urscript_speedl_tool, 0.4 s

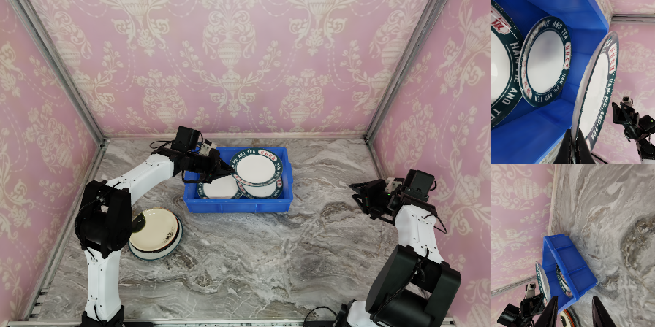R 326 718 474, -41 58 71, 28 82 -50, 34. L -53 739 570, 83 53 17, 50 -84 19, 5. Camera 887, 0 78 63, 100 1 0

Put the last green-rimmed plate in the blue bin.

speedl(in_tool([0.000, 0.000, 0.000, 0.00, 0.00, 0.00]), a=5) # right
rq_move(160) # right
speedl(in_tool([0.032, -0.063, 0.082, 0.23, 0.16, 0.14]), a=5) # left
rq_move(255) # left
